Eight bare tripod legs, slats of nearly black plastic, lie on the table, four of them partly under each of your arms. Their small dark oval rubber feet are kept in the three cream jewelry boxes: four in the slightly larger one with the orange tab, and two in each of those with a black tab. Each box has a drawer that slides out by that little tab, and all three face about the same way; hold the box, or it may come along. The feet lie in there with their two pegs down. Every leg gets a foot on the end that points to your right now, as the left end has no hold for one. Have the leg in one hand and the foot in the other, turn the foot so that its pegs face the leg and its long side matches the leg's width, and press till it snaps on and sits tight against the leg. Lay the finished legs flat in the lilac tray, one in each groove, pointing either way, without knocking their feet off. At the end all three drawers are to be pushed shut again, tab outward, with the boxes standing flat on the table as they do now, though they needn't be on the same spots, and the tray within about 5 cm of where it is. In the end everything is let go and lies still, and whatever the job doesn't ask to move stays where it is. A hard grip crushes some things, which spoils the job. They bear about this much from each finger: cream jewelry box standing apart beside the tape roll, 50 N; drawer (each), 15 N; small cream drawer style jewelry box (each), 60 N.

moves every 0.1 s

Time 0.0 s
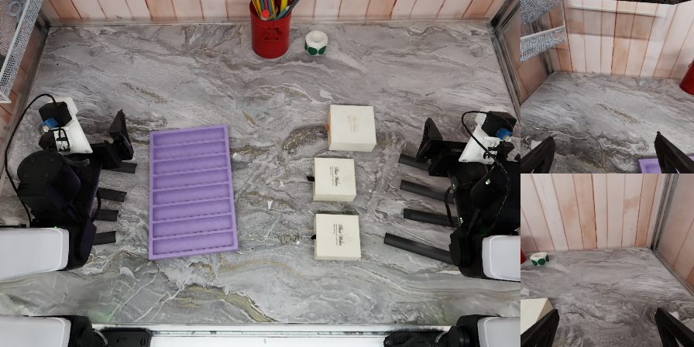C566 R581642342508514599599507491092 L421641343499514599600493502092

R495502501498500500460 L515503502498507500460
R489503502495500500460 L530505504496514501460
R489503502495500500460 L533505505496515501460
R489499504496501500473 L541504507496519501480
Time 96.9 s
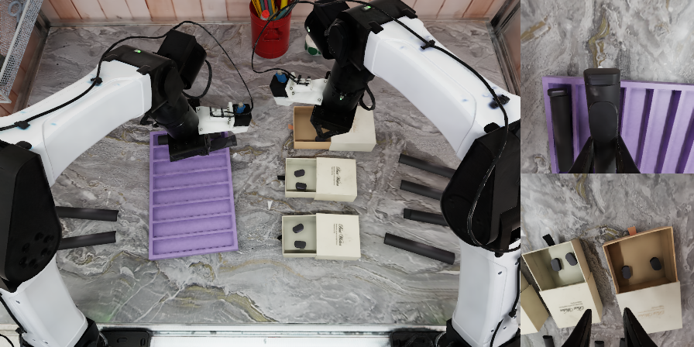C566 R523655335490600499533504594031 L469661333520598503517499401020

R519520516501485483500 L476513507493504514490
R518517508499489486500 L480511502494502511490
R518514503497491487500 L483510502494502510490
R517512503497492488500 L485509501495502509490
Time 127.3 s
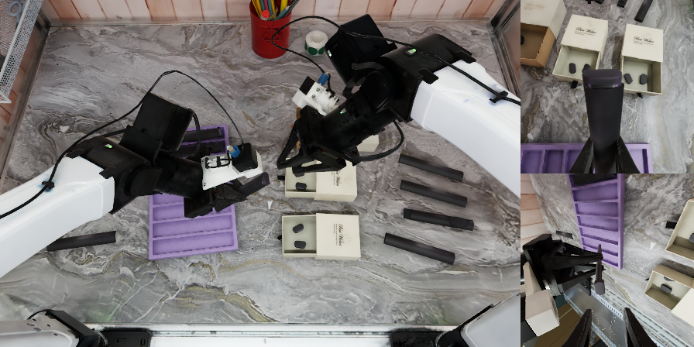C566 R501632312435575486576565495031 L490649305570571503511494401020

R509513533506529490500 L479513515500500515490
R509513534506530489500 L478515513499500516490
R509510534506531489500 L478515512499500516490
R508508534506531489500 L478515512499501516490
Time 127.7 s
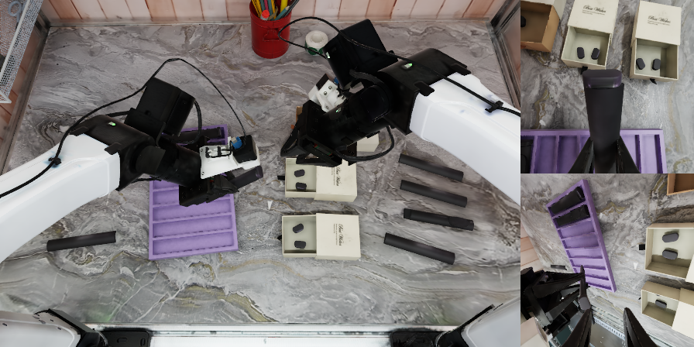C566 R503638321443582503579556477031 L486652310561579502511494401020

R509508533506531489500 L477515512498501516490
R510509533506532488500 L477515513498501517490
R511512533505532488500 L476515512498500517490
R512515533504532488500 L476515511498500517490
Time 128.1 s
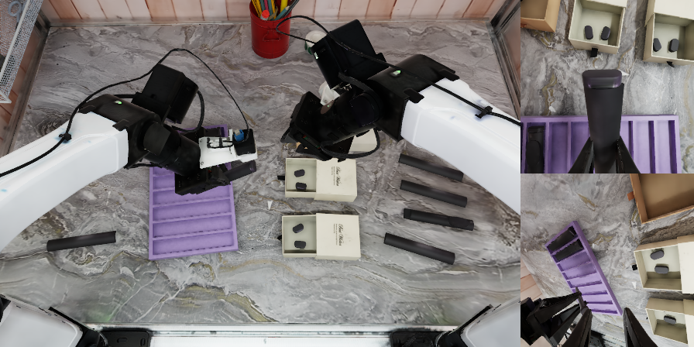C566 R505640328452586517577551461031 L482654314552585501511495401020

R513518534502532488500 L475515511498500517490
R513518535501533487500 L475515512498500517490
R511513536502533488500 L475514512498501517490
R511510535502532488500 L474514512497501517490
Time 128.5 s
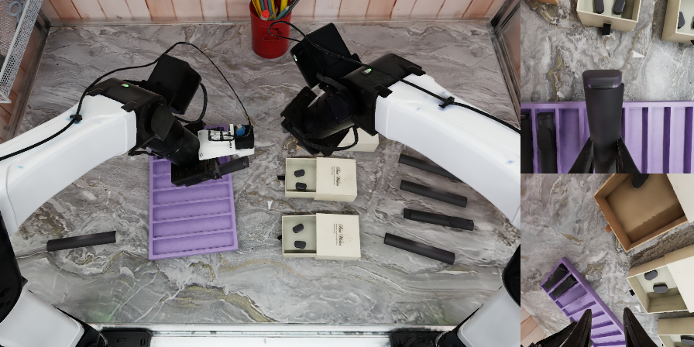C566 R508648338470591527568541439031 L477657319540592500511495401020

R514511532501532488500 L474514511497501518490
R516513530499532487500 L474514510497500518490
R518514527498533486500 L474514508497500518490
R518514525497532486500 L473513509497500518490
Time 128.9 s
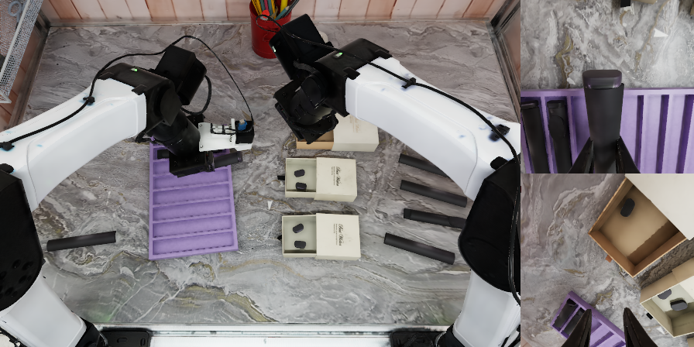C566 R510652347484594531555535424031 L473660323530596499511496401020

R519515523497532486500 L473513510497501517490
R519511514498524488500 L477511506497501514490
R520510512497523488500 L478511505497501513490
R520509510496521489500 L479510503497500513490
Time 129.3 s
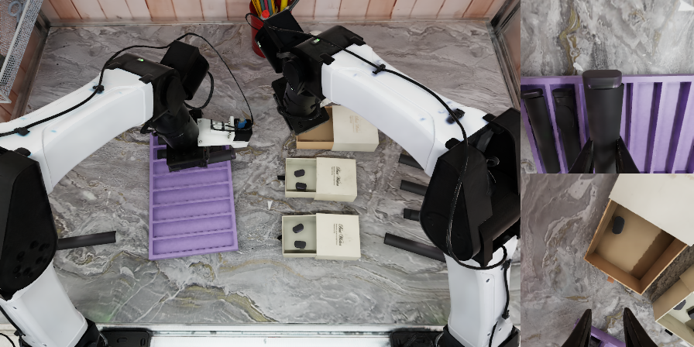C566 R513656354499596529537527411031 L469662327518598498511496401020

R517508514497521490500 L480510505497500513490
R519508507497517490500 L482509503497500511490
R521508504497515490500 L482508502497500510490
R520506504497514490500 L483507501497500509490
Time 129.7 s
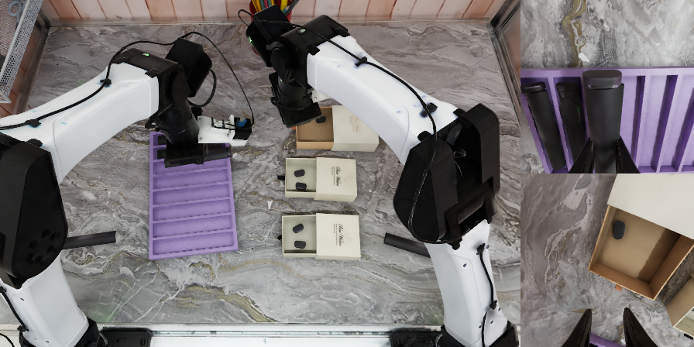C566 R513659357505597526527523407031 L467663329512599498511496401020

R518505507498514491500 L483507502498500509490
R519507507498514490500 L484508502497501509490
R521508505497514490500 L484508501497501509490
R522507505497513490500 L484508501497500509490
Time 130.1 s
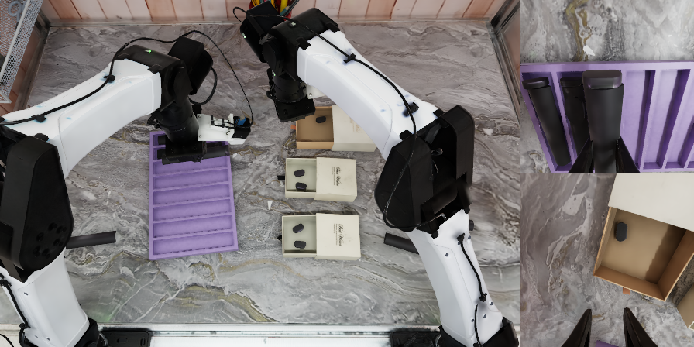C566 R513660360509597523519521404031 L465664330508600497511497401020

R522505503497511491500 L485507499497500508490
R522504500498508491500 L487505498498500507490
R521502498499506492500 L488505498498500506490
R519502499499505492500 L489505498498500505490
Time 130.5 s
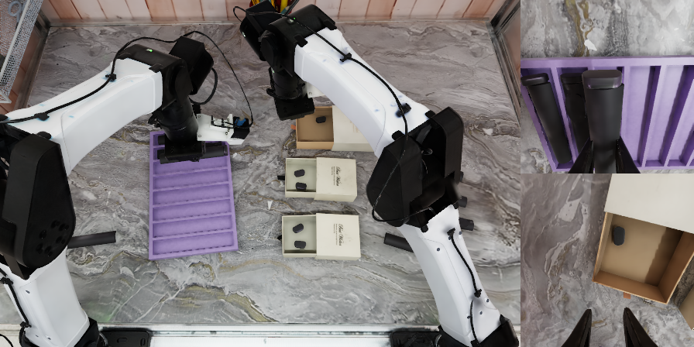C566 R514661360511597521516519403031 L464665330506600497511497401020

R518502500500505493500 L489505497498500505490
R518501500500505493500 L491504497498500504490
R515501501500504494500 L494503498498500503490
R511502501500503495500 L497502498
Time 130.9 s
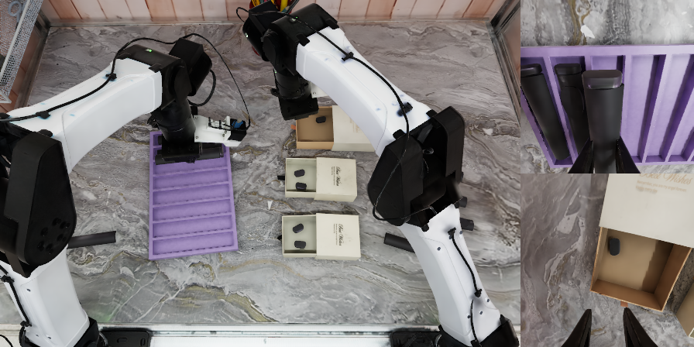C566 R518661360516597520513518403031 L462666330502600496511496401020

R506502500500501497500 L498501499
R501501501
hold
hold
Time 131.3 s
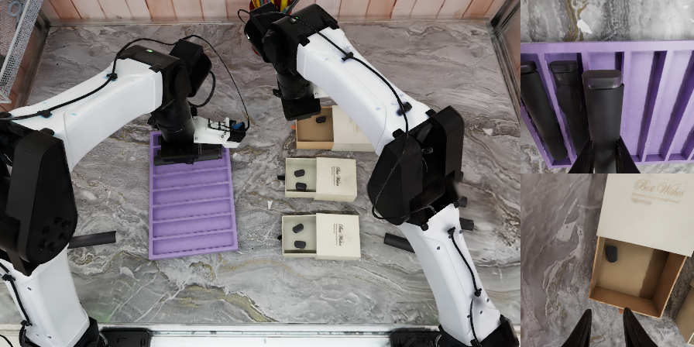C566 R520661360519596520513518402031 L461666330501600495511495401020

R498500500
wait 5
R511507501502494499489 L502502500
R522513502504488497489 L504505499
R521508503504488497494 L504505499
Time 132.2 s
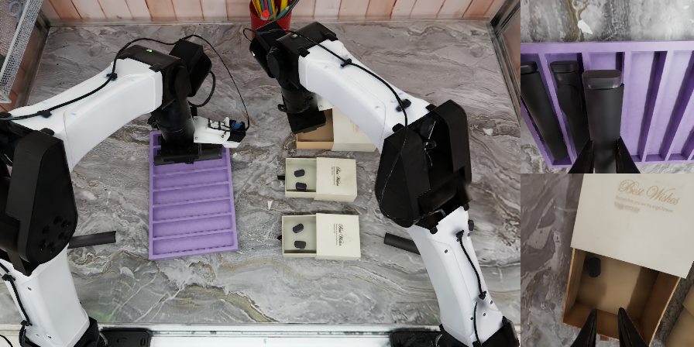C566 R524670355523596515518511402021 L461666330501600495511495401020

R515494517510489501500 L504507498
R509489524513490503500 L504509498
R509492517510492501500 L504510497
R507495515508494501500 L503512496
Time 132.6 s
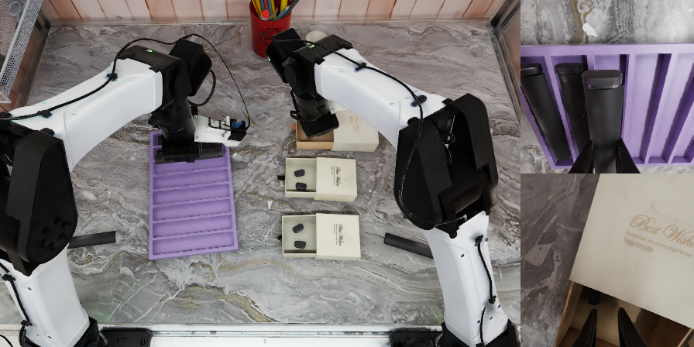C566 R528672359521595521526516405021 L461666331502600497511496401020

R504495515507496502500 L502513495
R503496512506497502500 L502512495
R503494511505498501500 L502512495
R504496510504499501500 L502512495
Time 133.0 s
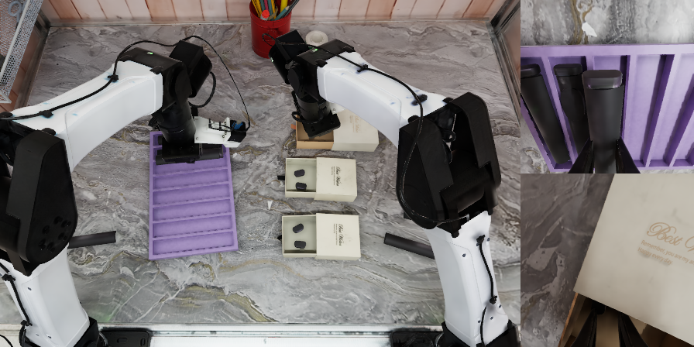C566 R529674360520595524528517406021 L461667331502600497511497401020

R505498510504500501500 L502513495
R505501509503500501500 L502513495
R505503507 L502513495
R505503506 L502512495
